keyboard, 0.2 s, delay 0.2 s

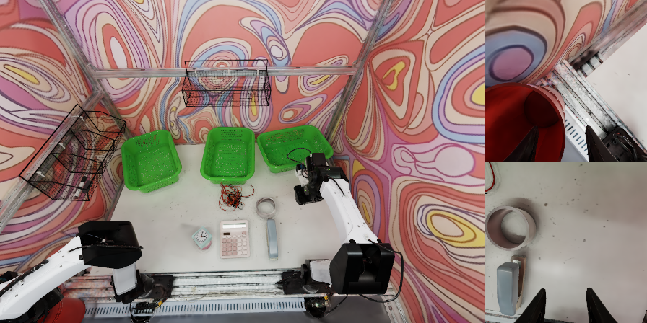R 230 713 394, -6 97 24, 98 1 19, 40. L -591 712 65, -40 86 32, 63 0 78, 46. Camera 881, -1 77 64, 100 1 0

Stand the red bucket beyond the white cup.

R> x1 L> a1 f6 w1
